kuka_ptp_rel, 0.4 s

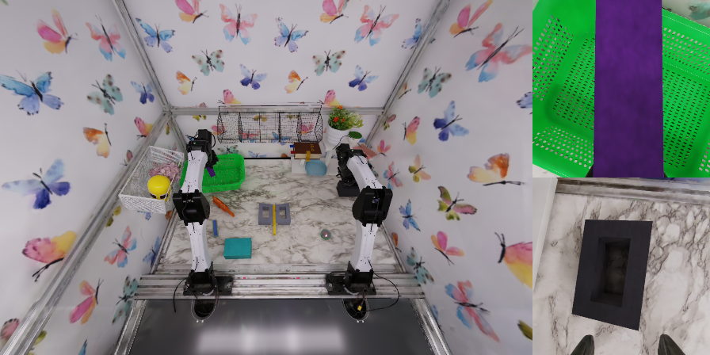R joints -1 128 123 -75 28 80, 468 -391 150, 16 -46 -88, -99 -13 -11, 41. L joints 3 131 140 -71 -13 -26, 530 369 218, 46 25 -85, 52 -86 3, 30. Camera -124 59 888, 64 0 -77, 0 -100 0

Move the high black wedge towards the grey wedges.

R: PTP_REL {A1 -1.06, A2 8.90, A3 9.65, A4 -2.71, A5 -0.58, A6 1.38}
R: GRIP(46.7)
L: PTP_REL {A1 1.65, A2 1.73, A3 -5.85, A4 7.90, A5 3.25, A6 4.38}
L: GRIP(0.0)
